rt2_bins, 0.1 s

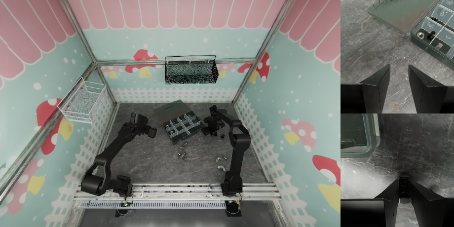R 397 -287 18, 1 0 -100, 44 -90 0, 11. L 355 195 156, 61 -29 -74, -42 -91 1, 24. Camera -128 38 895, 64 0 -77, -1 -100 0

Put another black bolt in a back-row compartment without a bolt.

0 127 128 133 128 128 128 255 128 128 128 128 128 128 184
